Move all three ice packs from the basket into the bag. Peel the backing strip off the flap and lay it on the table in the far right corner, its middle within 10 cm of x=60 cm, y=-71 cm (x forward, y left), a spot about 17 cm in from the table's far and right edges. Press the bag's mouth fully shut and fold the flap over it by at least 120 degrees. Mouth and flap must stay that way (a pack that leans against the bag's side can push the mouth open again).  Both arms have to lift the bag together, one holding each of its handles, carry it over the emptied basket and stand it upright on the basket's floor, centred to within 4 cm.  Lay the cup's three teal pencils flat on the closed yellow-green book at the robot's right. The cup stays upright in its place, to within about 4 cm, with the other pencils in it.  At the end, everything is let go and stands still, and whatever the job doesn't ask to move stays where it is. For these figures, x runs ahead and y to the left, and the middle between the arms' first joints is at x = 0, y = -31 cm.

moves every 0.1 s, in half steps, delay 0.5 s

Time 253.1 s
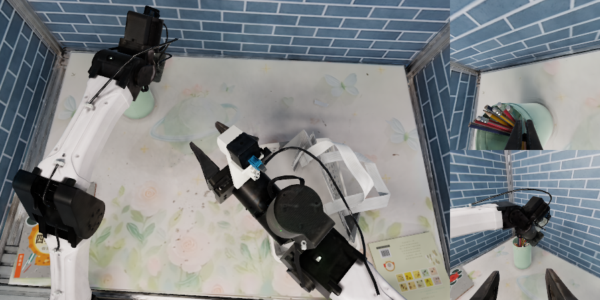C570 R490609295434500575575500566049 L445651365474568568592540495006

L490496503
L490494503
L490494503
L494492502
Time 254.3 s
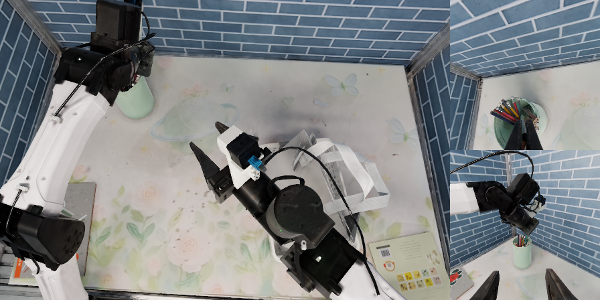C570 R490609295434500575575500566049 L445636360483565574595531495006

L500494498
L500496498
hold
hold
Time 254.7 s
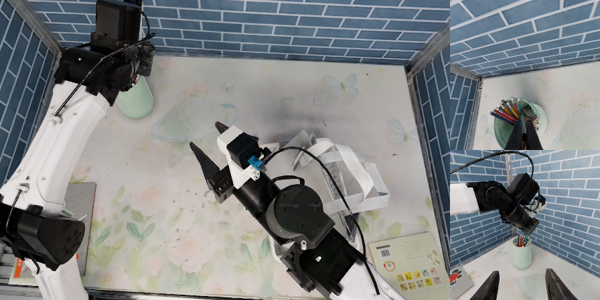C570 R490609295434500575575500566049 L445636360483564575595531495006

hold
hold
L491478486506504494496
L481452473511506485496
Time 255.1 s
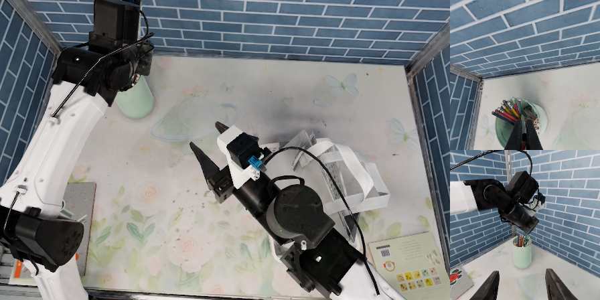C570 R490609295434500575575500566049 L445634360483564575595531495006

L476436469515506483496
L475412473521506481496
L481410477519508479496
L489436481513510483496
L493440482507510486496
L499438482505510488496
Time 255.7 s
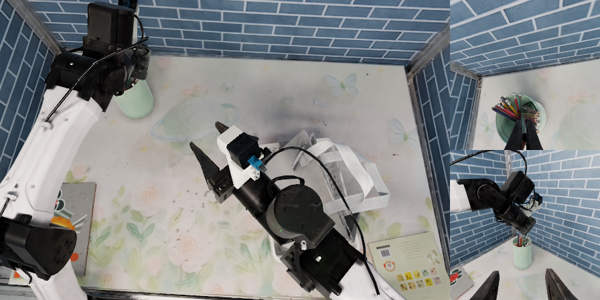C570 R490609295434500575575500566049 L443633357486564576596528494006

L501442484503508490496
R498502506506500498500 L516442467501514490496
R497504510510500493500 L531448450498522492496
R497506512514502491500 L539454444496526492496
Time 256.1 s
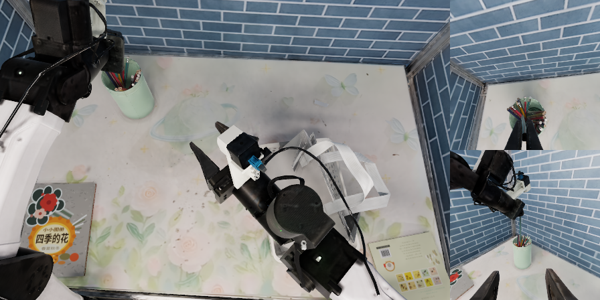C570 R490609295434500575575500566049 L438617352493556583598520495006

R495508514516502491500 L551456435496532492496
R493506514518500491500 L560464429496536492496
R493506514516500491500 L561478433494536494496
R493508512517500489500 L568486430492540494496
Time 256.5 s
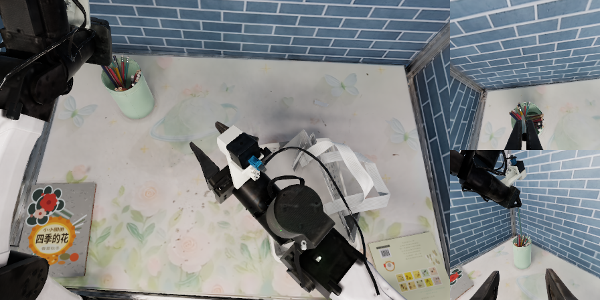C570 R490609295434500575575499566049 L438608349498553585598516492006

R493508512517500489500 L572496430490542495496
R493508512518500491500 L567506436488540495496
R493510514518498491500 L569504434488540495496
R493510514517498489500 L568498430490542495496
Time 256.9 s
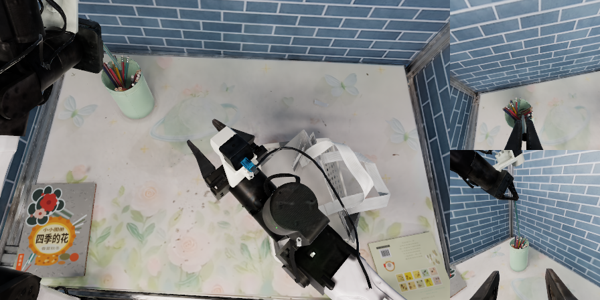C570 R488610296433498575574492566049 L443599340511551585597512480006

R495510514517500489500 L566498432492540494496
R495512512517500489500 L568492428492542494496
R495510512518500491500 L566492428492542494496
R495510512516498491500 L563494435492540496496
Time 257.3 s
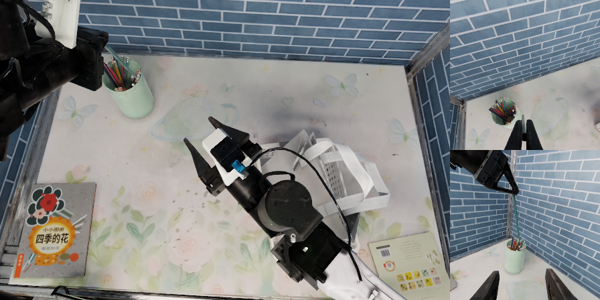C570 R487611297433496574574484566049 L451594330527550582593509464006

R499510510512500493500 L547496451494530496496
R500510508508500496500 L542492456494526496496
R502508504 L538492458496524496496
R502510504 L538490460496522496496
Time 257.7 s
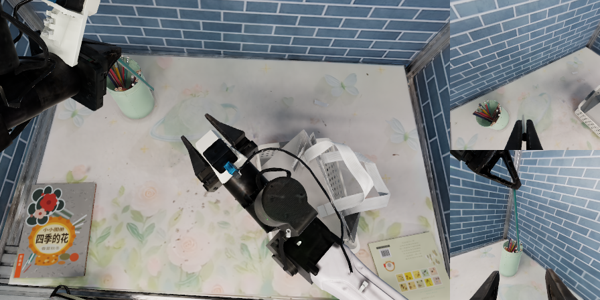C570 R485611299433494574572475564049 L459590320542550576586506449006

R500512504 L534494464496522498496
R500514504 L530494468496518498496
R502516504 L527496473496516498496
R502516504 L527498475496516498496
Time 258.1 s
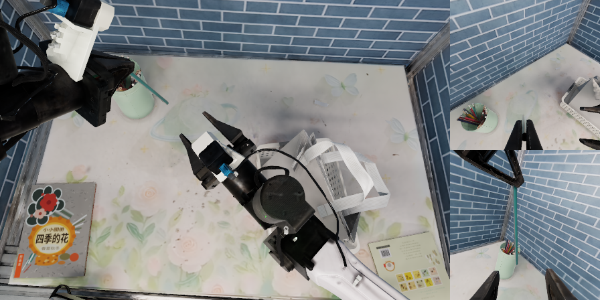C570 R485611300432491573572470563049 L464589313552550569578503438006

R502512502 L525496475496516498496
R500506500 L525494475498516498496
L523496479498514498496
L519500483496512498496
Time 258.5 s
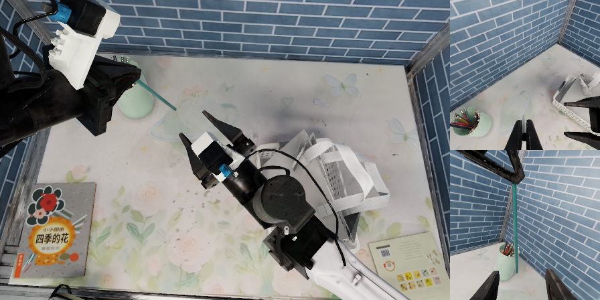C570 R485611300432490573572469563049 L468587309558550565574502433006

L515502487496510500496
L513502489496508500496
L514504491496508500496
L514506493496508500496
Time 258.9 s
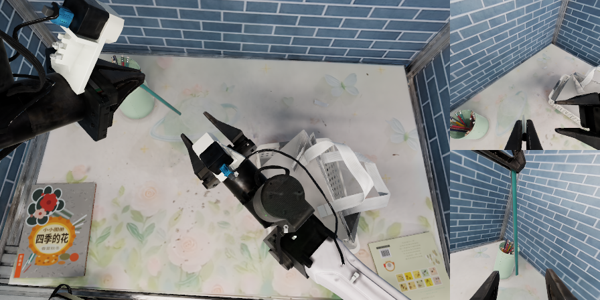C570 R485613300432491573571469563049 L470586307561549562571501430006

L512508495496506500496
L510508501
L506510506
L504508508
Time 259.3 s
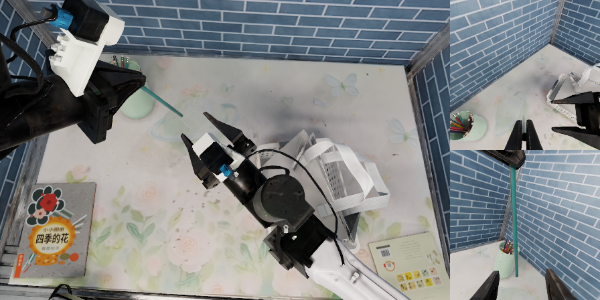C570 R485613300432491573571469563049 L470586306562549561570501429006

L500508506
L500504504
hold
hold
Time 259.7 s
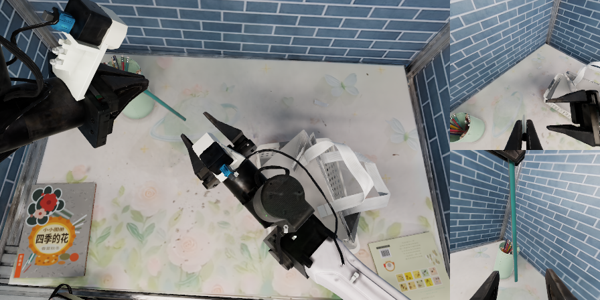C570 R485613300432491573571469563049 L471585304564549559568501427005

R475498513498498500500
R449500527496498502500
R438496539496498504490
R438490541496500506490
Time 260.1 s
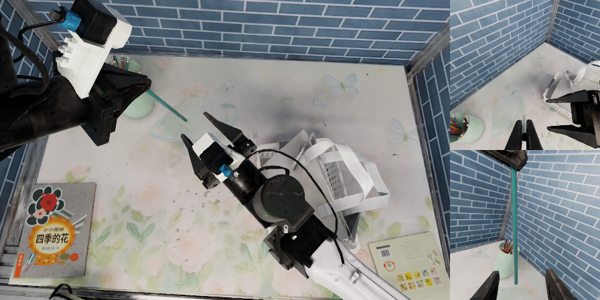C570 R485613300432491573571469563049 L472586305564550558568500426005

R456480534498500506484
R470476534498502506488
R485480523498502504494
R493486514
R496492508
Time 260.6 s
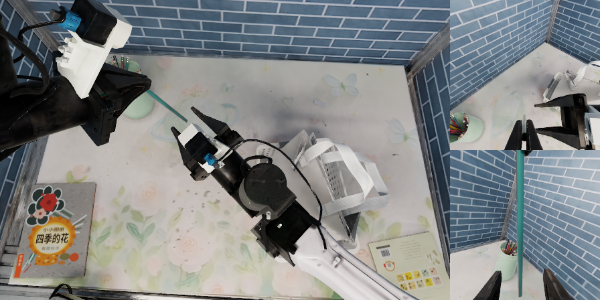C570 R478615305431493572570469564042 L472586305564550558568500426005

R496492508
R496492508496502504472
R498490508498502504472
R498494506498502502490
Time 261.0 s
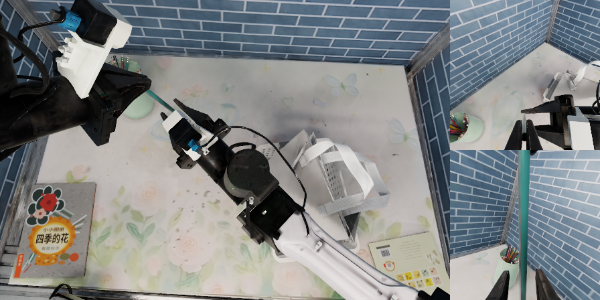C570 R473614309431491572570470564028 L472586305564550558568500426005

R498496504500502500495
R500496502500502500495
R500496502500502500495
R502496502 L502502496
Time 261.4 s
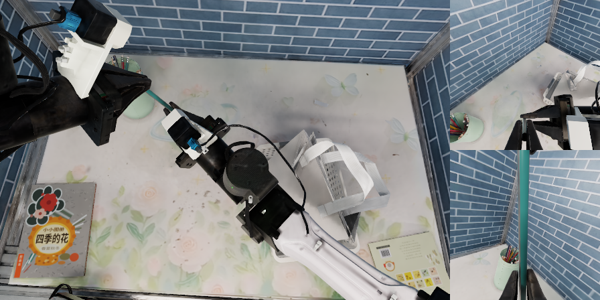C570 R473613309431492572571471564007 L472586305564550559568500426005

L502502496
L502502496498502500522
L502504496498502500522
L502502496498502500516
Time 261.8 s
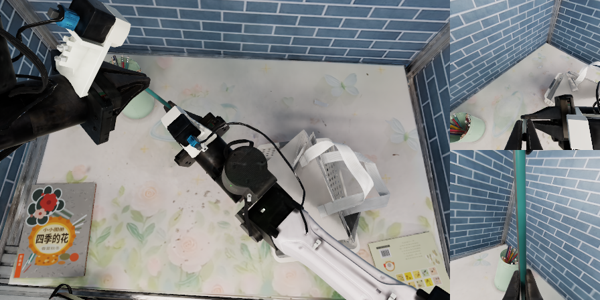C570 R473613310431492572571471564005 L471586305563550559568501427005

R500504498
R498506496
R498506496
R498506496
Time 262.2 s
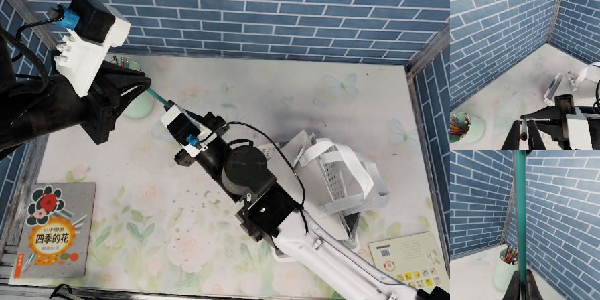C570 R473613310432492573572471564005 L472586305563550559568500427018

R498506496
R498506496 L480490497500492500500
R498506496 L458482492498486500500
R521504487 L450508507494476502500
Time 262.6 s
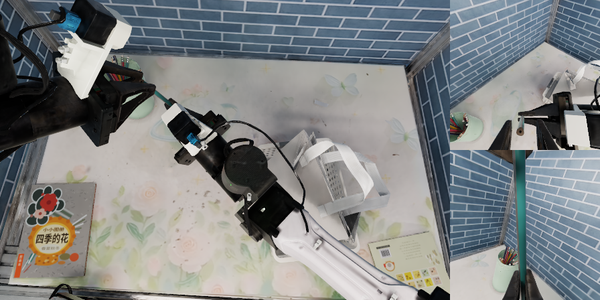C570 R473612310433491573572472563005 L472587305564551558568499426026

R545502476498500496495 L447540525492468502500
R562494469500502496495 L454568535488464505500
R581454478502506500495 L454562542492462502500
R594430495506510500495 L455542548500460500500
R601434509504512496495 L453534549504460500500
